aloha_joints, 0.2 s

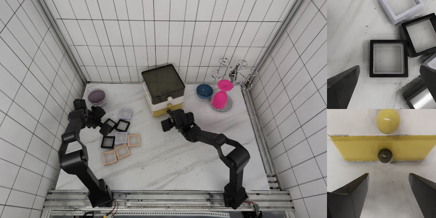R joints 36 112 61 13 13 10, 431 -35 67, 75 28 -60, 35 -94 0, 52. L joints 19 105 71 -39 22 52, 389 370 69, 37 -27 -89, -59 -81 0, 80. Camera -102 30 992, 54 0 -84, 0 -100 0
[0.337, 1.831, 1.235, -0.684, 0.384, 0.906, 0.93, 0.631, 1.958, 1.073, 0.221, 0.220, 0.169, 0.61]

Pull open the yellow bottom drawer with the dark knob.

[0.337, 1.830, 1.235, -0.684, 0.384, 0.906, 0.93, 0.642, 2.013, 1.100, 0.263, 0.210, 0.161, 0.58]
